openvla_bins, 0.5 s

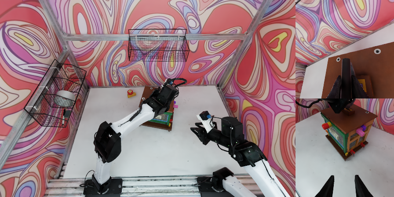R 237 144 714, -56 -18 81, 76 -49 42, 34. L 62 -37 844, -8 -42 91, 87 41 27, 15. Camera 905, -1 -63 -77

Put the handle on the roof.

128 128 128 128 128 128 94 127 128 129 131 130 126 0
